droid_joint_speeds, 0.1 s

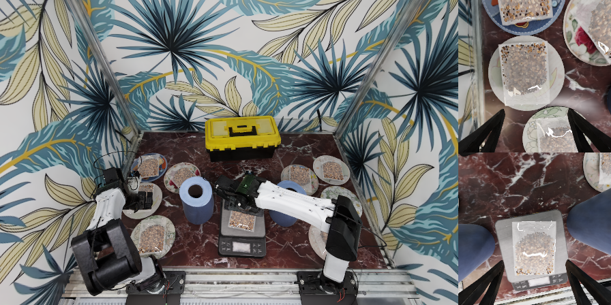R joints 60 106 91 -69 20 70, 237 -12 133, 33 -8 -94, -20 -98 2, 93. L joints 28 80 50 -42 8 22, 270 416 77, 32 2 -95, 6 -100 0, 93. Camera -97 54 880, 62 -1 -78, 0 -100 1

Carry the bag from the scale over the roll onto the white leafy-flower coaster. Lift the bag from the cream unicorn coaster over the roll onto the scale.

[0.00, -0.06, 0.00, -0.03, 0.02, 0.01, 0.00, -0.02, 0.27, 0.28, -0.04, -0.03, -0.11, 0.00]
